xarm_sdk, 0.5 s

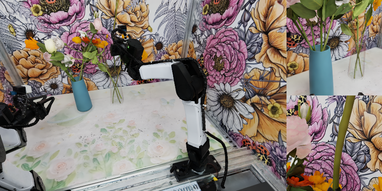R 506 -44 443, 87 29 40, 31 -95 2, 4. L 338 286 244, 82 -57 8, -58 -82 2, 45. Camera -284 7 633, 80 -20 -57, -25 -97 0
right.set_servo_cartesian([506.1, -43.6, 443.1, 2.1, -66.1, -164.2])
right.set_gripper_position(41)
left.set_servo_cartesian([338.4, 286.1, 243.8, 12.2, -85.5, 132.7])
left.set_gripper_position(409)

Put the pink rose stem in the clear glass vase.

right.set_servo_cartesian([519.0, -29.4, 377.5, 7.7, -70.6, -169.3])
right.set_gripper_position(0)
left.set_servo_cartesian([338.3, 286.2, 243.9, 12.4, -85.5, 132.5])
left.set_gripper_position(414)
